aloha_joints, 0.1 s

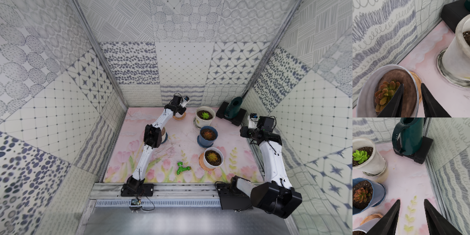R joints -22 65 63 -47 -7 -8, 306 -397 233, 64 -12 -76, -18 -98 1, 45. L joints -26 151 144 -33 8 21, 609 -8 128, 61 -46 -65, -71 -68 -18, 36. Camera -98 55 887, 62 0 -78, 0 -100 0
[-0.446, 2.627, 2.520, -0.582, 0.138, 0.372, 0.40, -0.383, 1.143, 1.094, -0.813, -0.116, -0.143, 0.51]

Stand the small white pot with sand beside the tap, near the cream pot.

[-0.452, 2.637, 2.501, -0.565, 0.139, 0.361, 0.30, -0.383, 1.143, 1.094, -0.813, -0.116, -0.143, 0.51]
